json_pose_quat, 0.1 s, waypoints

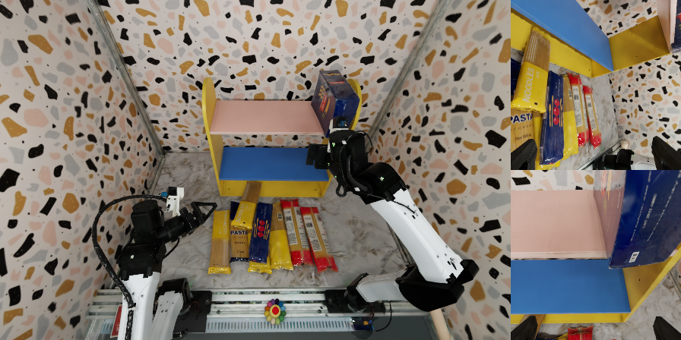R 354 -173 418, 91 -3 -41, -4 -100 -1, 94. L 206 200 285, 64 -70 -32, -11 -50 86, 94. Camera -126 59 880, 65 -2 -76, -1 -100 1
{"right": {"position": [0.354, -0.173, 0.418], "rotation": [0.006, 0.838, -0.020, 0.545], "gripper": 0.094}, "left": {"position": [0.206, 0.200, 0.285], "rotation": [0.483, 0.804, 0.126, 0.323], "gripper": 0.094}}

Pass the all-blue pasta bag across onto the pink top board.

{"right": {"position": [0.340, -0.150, 0.382], "rotation": [0.005, 0.846, -0.034, 0.532], "gripper": 0.095}, "left": {"position": [0.207, 0.201, 0.285], "rotation": [0.487, 0.803, 0.125, 0.320], "gripper": 0.095}}
